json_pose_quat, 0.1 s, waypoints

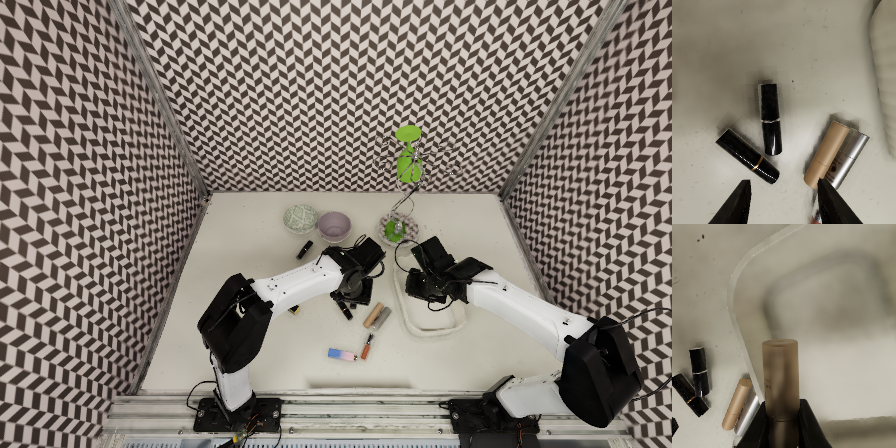R 285 -142 101, 37 15 -92, -19 -95 -24, 20. L 272 19 84, 20 -16 -96, -22 -97 12, 45. Camera -115 70 877, 63 0 -78, 0 -100 0
{"right": {"position": [0.285, -0.142, 0.101], "rotation": [0.100, -0.972, 0.117, -0.179], "gripper": 0.020}, "left": {"position": [0.272, 0.019, 0.084], "rotation": [0.072, 0.986, -0.102, 0.111], "gripper": 0.045}}

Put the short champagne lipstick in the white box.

{"right": {"position": [0.273, -0.162, 0.086], "rotation": [0.067, -0.980, 0.100, -0.158], "gripper": 0.000}, "left": {"position": [0.288, 0.021, 0.074], "rotation": [0.043, 0.984, -0.077, 0.155], "gripper": 0.044}}
